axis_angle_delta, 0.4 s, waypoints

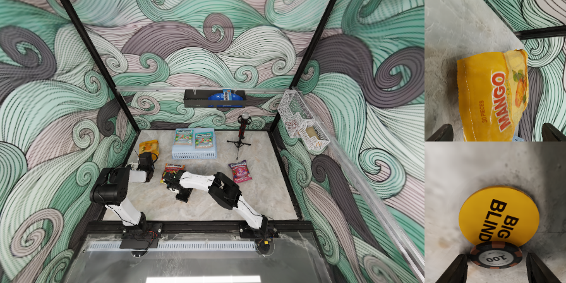R 181 95 13, 0 -1 -100, 95 -32 0, 52. L 413 384 74, 77 44 -47, 48 8 87, 76. Camera -118 -49 894, 64 -1 -77, -1 -100 1

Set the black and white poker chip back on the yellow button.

right position: 0.1 0.3 -0.1; rotation: 0.81 -0.58 0.04 0.4; gripper: 3.3
left position: 0.0 0.0 0.0; rotation: 0.68 -0.65 0.34 0.1; gripper: 7.6
